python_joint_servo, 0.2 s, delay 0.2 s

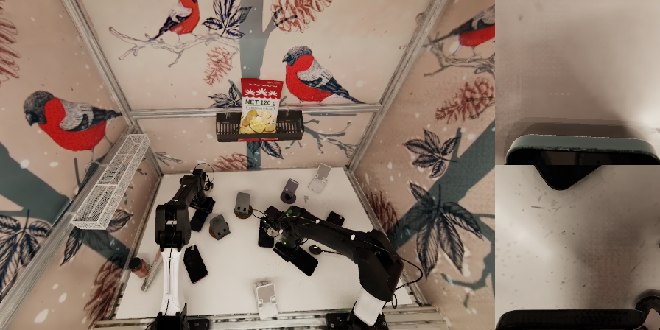R joints 44 104 79 -69 6 -3, 237 -104 89, 1 -14 -99, 73 -67 10, 72. L joints -2 140 117 -63 2 18, 482 280 13, 5 -2 -100, -34 -94 0, 71. Camera -59 63 893, 69 -1 -72, -3 -100 -1
right.servo_j([0.767, 1.817, 1.371, -1.198, 0.110, -0.055])
right.gripper.move(0.072)
left.servo_j([-0.034, 2.446, 2.037, -1.102, 0.027, 0.306])
left.gripper.move(0.071)

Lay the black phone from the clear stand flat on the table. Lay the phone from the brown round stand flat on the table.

right.servo_j([0.742, 1.914, 1.282, -1.077, 0.020, -0.131])
right.gripper.move(0.057)
left.servo_j([-0.036, 2.425, 2.020, -1.092, 0.021, 0.300])
left.gripper.move(0.057)
